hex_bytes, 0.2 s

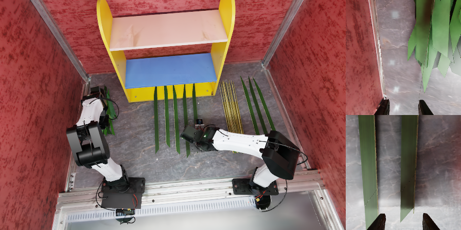R 104 918 336, -2 95 31, 100 1 5, 37. L -410 874 412, -46 88 -10, 88 46 10, 30. Camera 968, -2 88 48, 100 2 0

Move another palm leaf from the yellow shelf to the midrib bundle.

801805803800800800924800800800800800800A7E
